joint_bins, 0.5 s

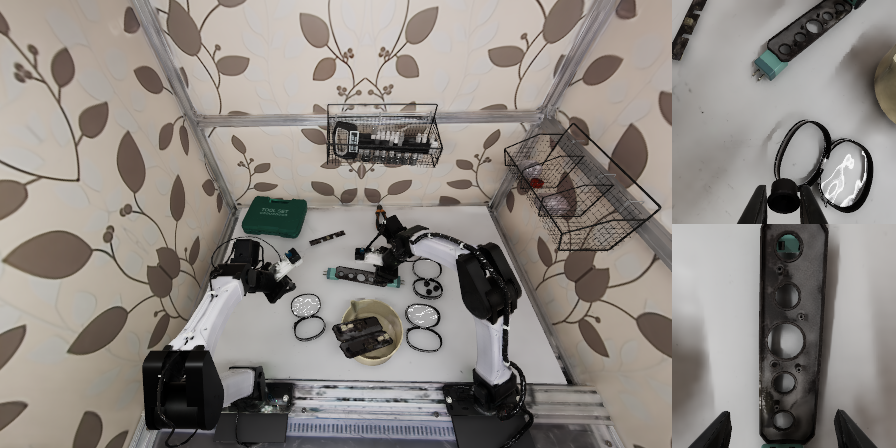R joints 27 119 85 -42 -19 -53, 364 -49 56, 7 40 -91, 99 -13 2, 63. L joints -1 70 50 -46 29 46, 271 222 150, 36 -49 -80, -80 -60 1, 20. Camera -145 48 887, 66 4 -75, 1 -100 -4

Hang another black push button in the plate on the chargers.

135 137 135 136 127 136 173 128 128 128 128 128 128 46
